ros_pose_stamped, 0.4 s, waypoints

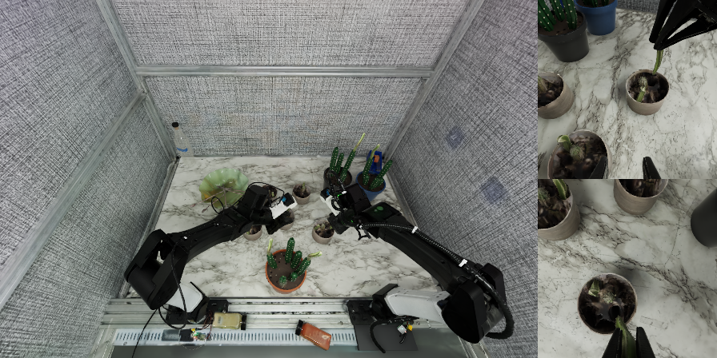R 281 -173 153, 48 15 -86, 56 -81 17, 11. L 276 -3 161, 26 -81 -53, -95 -31 0, 27. Camera -134 70 876, 64 0 -77, 0 -100 1
right_pose: {position: {x: 0.2810, y: -0.1729, z: 0.1530}, orientation: {x: 0.914, y: 0.308, z: 0.263, w: 0.005}}
right_gripper: {position: 0.0110}
left_pose: {position: {x: 0.2759, y: -0.0034, z: 0.1613}, orientation: {x: 0.708, y: -0.513, z: 0.393, w: 0.284}}
left_gripper: {position: 0.0267}

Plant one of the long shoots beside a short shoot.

right_pose: {position: {x: 0.2797, y: -0.1719, z: 0.1437}, orientation: {x: 0.914, y: 0.309, z: 0.263, w: 0.004}}
right_gripper: {position: 0.0066}
left_pose: {position: {x: 0.2759, y: -0.0035, z: 0.1614}, orientation: {x: 0.708, y: -0.513, z: 0.393, w: 0.285}}
left_gripper: {position: 0.0275}
